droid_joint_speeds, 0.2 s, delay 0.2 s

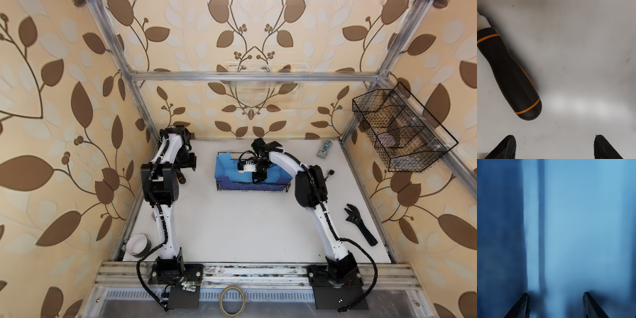R joints 28 147 130 -64 -14 -59, 441 -15 20, 1 29 -96, 100 -3 0, 42. L joints 2 128 116 -76 0 -5, 438 322 96, 2 2 -100, 13 -99 -1, 63. Camera -134 60 880, 63 1 -77, 1 -100 0

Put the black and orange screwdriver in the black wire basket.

[0.00, 0.00, 0.00, 0.00, 0.00, 0.00, 0.55, 0.07, 0.02, -0.07, 0.08, -0.03, -0.26, 0.31]
